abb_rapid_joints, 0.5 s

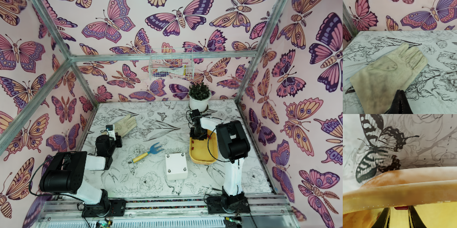R joints 17 116 76 -43 6 27, 381 -205 18, 15 -4 -99, -19 -98 1, 26. L joints 0 90 19 49 -1 1, 383 305 92, 93 2 -37, 1 -100 -1, 0. Camera -134 -38 874, 65 0 -76, -2 -100 -2
T_ROB_R: MoveAbsJ [16.9,115.8,76.3,-42.9,5.6,27.2], vmax, fine, tool0;
T_ROB_R: g_MoveTo 25.9;
T_ROB_L: MoveAbsJ [-0.2,89.8,19.4,48.7,-1.0,1.0], vmax, fine, tool0;
T_ROB_L: g_MoveTo 0.0;

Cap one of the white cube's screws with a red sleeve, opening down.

T_ROB_R: MoveAbsJ [16.9,116.0,76.1,-42.1,5.6,27.2], vmax, fine, tool0;
T_ROB_R: g_MoveTo 21.3;
